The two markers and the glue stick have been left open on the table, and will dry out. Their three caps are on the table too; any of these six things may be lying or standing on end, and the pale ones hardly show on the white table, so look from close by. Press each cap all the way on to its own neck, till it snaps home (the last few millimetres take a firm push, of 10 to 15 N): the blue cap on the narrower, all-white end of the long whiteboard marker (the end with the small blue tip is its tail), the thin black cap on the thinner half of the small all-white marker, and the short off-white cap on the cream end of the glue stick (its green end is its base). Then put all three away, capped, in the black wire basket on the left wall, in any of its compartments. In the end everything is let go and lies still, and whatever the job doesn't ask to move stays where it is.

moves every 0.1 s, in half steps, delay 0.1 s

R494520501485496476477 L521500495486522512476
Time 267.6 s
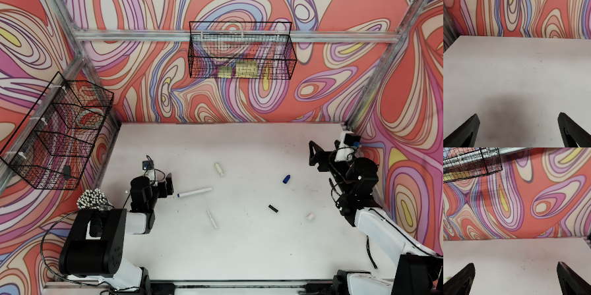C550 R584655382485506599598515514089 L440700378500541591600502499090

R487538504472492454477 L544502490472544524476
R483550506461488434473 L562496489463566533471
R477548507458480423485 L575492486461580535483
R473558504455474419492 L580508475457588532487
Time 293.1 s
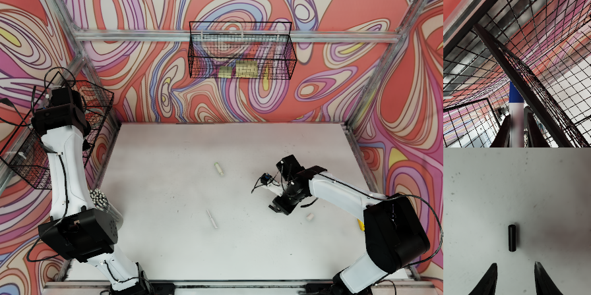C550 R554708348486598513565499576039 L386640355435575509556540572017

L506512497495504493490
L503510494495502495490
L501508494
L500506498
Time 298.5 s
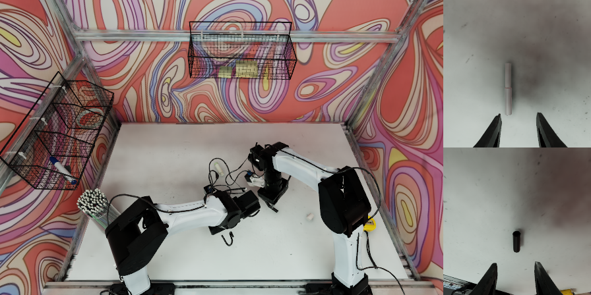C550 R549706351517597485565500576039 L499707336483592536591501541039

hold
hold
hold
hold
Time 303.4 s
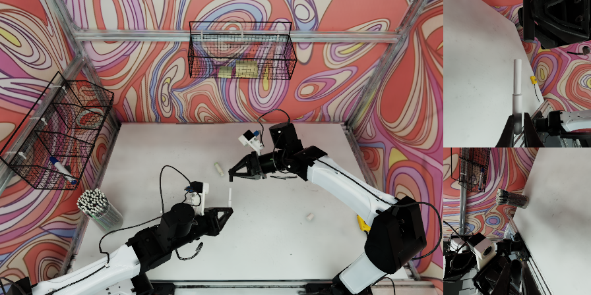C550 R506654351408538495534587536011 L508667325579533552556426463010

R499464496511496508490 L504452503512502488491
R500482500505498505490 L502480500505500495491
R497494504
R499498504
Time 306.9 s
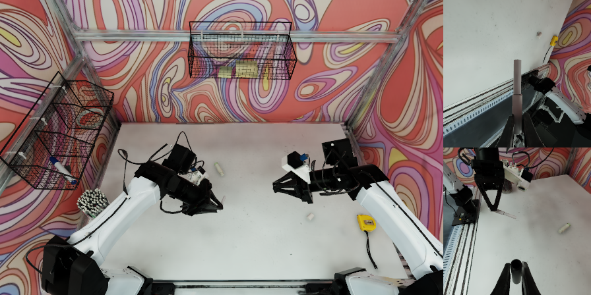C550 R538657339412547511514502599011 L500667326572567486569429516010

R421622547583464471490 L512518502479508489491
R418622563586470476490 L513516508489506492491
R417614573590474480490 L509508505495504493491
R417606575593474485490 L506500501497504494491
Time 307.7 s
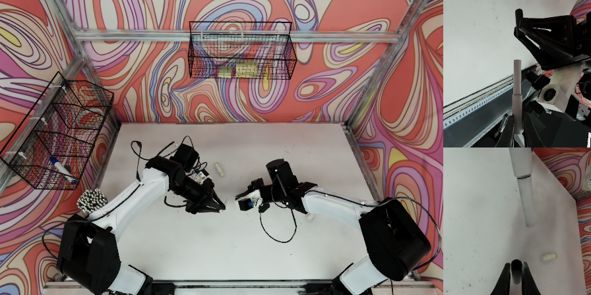C550 R513693351419556519474438574011 L501670329574563478567429521010

R480478487522500501490 L499502492494502497491
R489480476510502499490 L499504492
R497482479506504499490 L499504492
R502486486 L497504494
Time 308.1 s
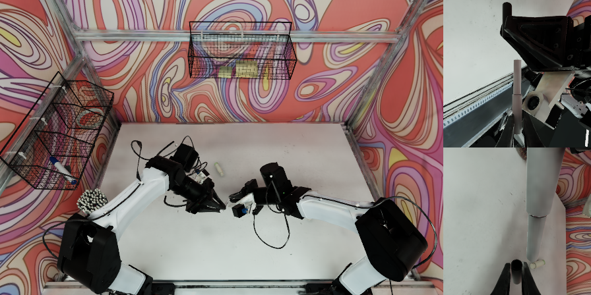C550 R509691350419553523472429565011 L502670329575561477566428521010

R507496491 L497504494
R507502491 L499506496
R508502489 L498504498
R508500489 L498504498
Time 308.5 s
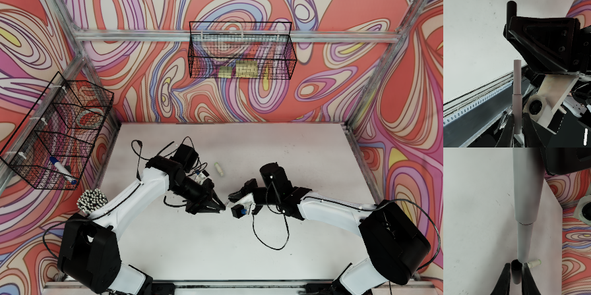C550 R509690350419553525472428564011 L502670328575561476566428522010

R505498491 L498504498
R501496494 L498504498
hold
R501504496
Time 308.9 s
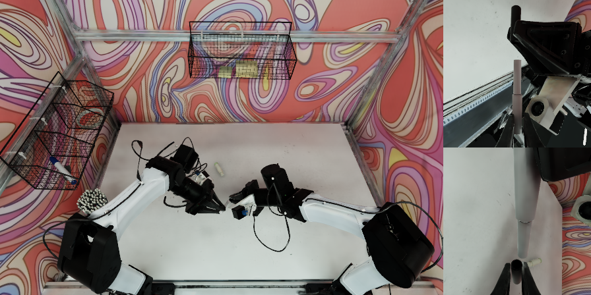C550 R509690349419553526473428564011 L501670328575561475566428522010

hold
hold
hold
hold
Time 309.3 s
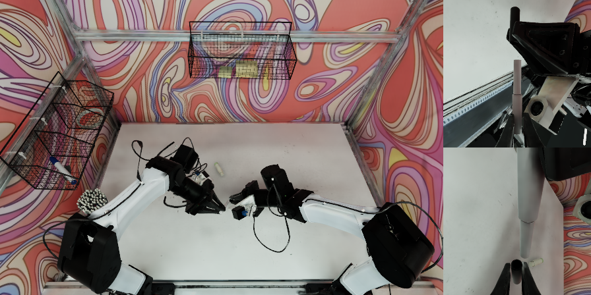C550 R509690349419554525473429565011 L501670328575561475566428522010

L500508500
L502516498502502498491
L502514498
L504504503
L507500509505502497491
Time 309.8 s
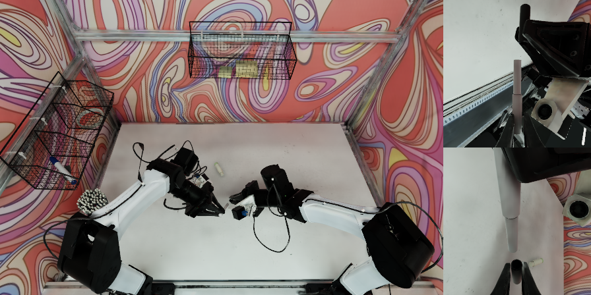C550 R509690349419554525473429565011 L501673327575561474567429523010

L508500513505502497491
L510502516505502497491
L510502518505502497491
L509500519507502495491
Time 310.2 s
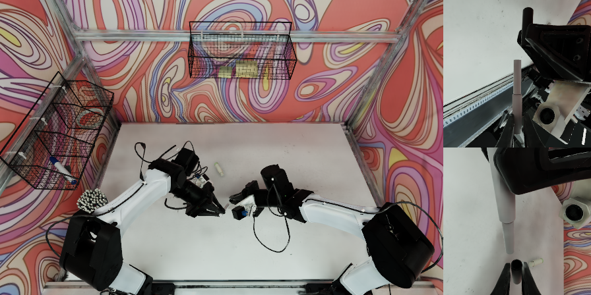C550 R509690349419554525473429565011 L501674327574562473567429523010

L511498520507500495491
L511496522507500495491
L511496522507500495491
L511498522505500497491
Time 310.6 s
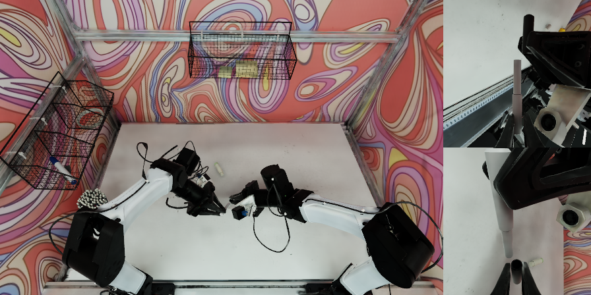C550 R509690349420554526473429565011 L502676328574561473567429523010

L513498526506500497491
L511496526508500497491
R497496495 L511492526510500497491
R497498495 L509488523513500496491
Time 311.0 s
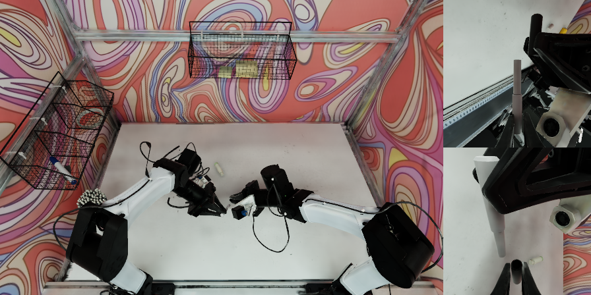C550 R510690349420554527473429565011 L502677329574561471567430525010

R498498498 L509484523513500496491
R498498498 L509484523513500496491
R498498498 L509484523513500496491
L509486521513500496491
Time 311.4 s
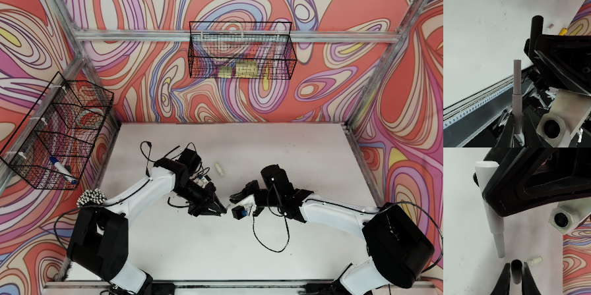C550 R510690349420554527474428565011 L502677329574561471567430525010

R499500496 L507488521513500496491
R499504494 L508490517513500496491
R497506492496496499490 L506492515511500495491
R497506490494496499490 L506492515511500495491
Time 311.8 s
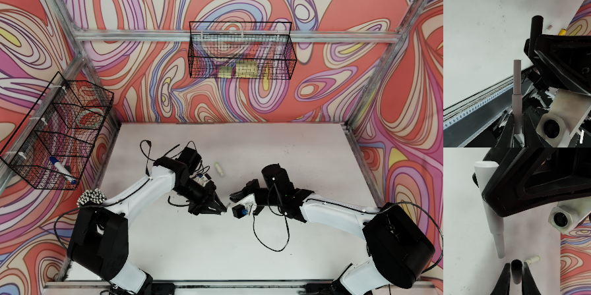C550 R510689350420553528475427564011 L502676330574561472567430524010

R497506490494496499490 L506492515509500495491
R497506490494496499490 L503488508509500495491
R497508490494496499490 L500486500509500495491
R498508488494496499490 L497482494508500497491
R498508488494496499490 L494478487508500497491
R498510488494496499490 L493474481506500497491
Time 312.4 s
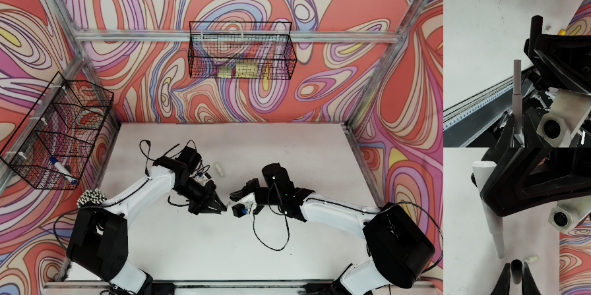C550 R509688351419552528475427564011 L502676330574562473567430523010

R500514486494496497490 L491474475505500495491
R502520486493496495490 L493480475
R504522486493498495490 L497486477
R503514494 L493502475492502501491
